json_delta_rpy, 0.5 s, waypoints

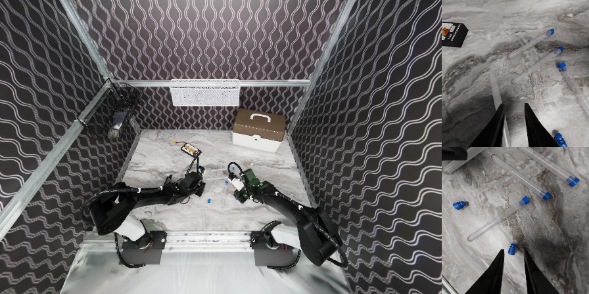R 219 -150 56, 30 36 -88, 70 -71 -4, 30. L 278 50 50, 60 -34 -72, -48 -88 2, 31. Camera -135 -57 891, 63 0 -78, 0 -100 0

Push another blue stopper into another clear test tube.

{"right": {"position": {"x": -12.3, "y": -5.8, "z": 1.9}, "rotation": {"roll": -1.0, "pitch": -1.8, "yaw": -14.0}}, "left": {"position": {"x": -11.0, "y": 29.0, "z": 4.7}, "rotation": {"roll": 0.1, "pitch": -1.6, "yaw": 14.1}, "grip": 0.32}}
